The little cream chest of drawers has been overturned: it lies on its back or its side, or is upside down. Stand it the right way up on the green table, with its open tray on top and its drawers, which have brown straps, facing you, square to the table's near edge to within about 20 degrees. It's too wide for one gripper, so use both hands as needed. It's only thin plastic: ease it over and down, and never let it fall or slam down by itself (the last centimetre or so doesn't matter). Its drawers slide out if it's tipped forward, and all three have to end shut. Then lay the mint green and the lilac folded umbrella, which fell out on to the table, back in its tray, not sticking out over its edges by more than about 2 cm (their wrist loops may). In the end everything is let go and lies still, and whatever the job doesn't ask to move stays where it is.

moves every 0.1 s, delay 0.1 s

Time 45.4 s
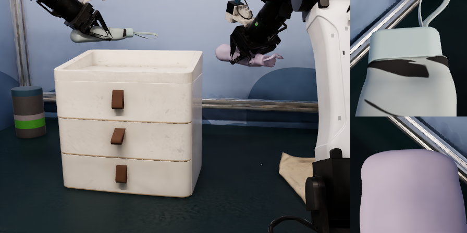C514 R540521482470567568585486551047 L457507492568562538546504411047

R485489484499494499490 L522476446497518501490
R484487483500493499490 L522479443497518500490
R484486483500493499490 L522481441497519500490
R485486484500493499490 L521485441497518501490
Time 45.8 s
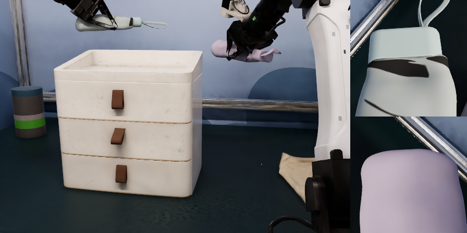C514 R537518479468566567582485555047 L463501481573563528532505405047

R484487484500493499490 L522490441497519501490
R484487484500493499490 L523493441496520501490
R485488483500493499490 L521496443496519501490
R484487483500493499490 L520503443495520501490
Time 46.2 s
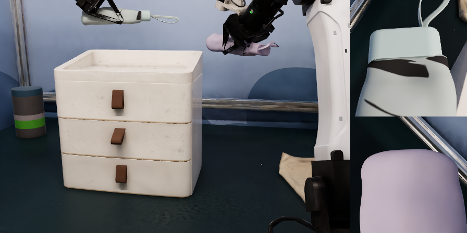C514 R533514476465566567579482559047 L470498468575564516516506402047

R484486483500493499490 L520509443494520501490
R484487484500493499490 L518512445493519501490
R484487483500493500490 L518518447493519501490
R484488482499493500490 L517521449492520501490
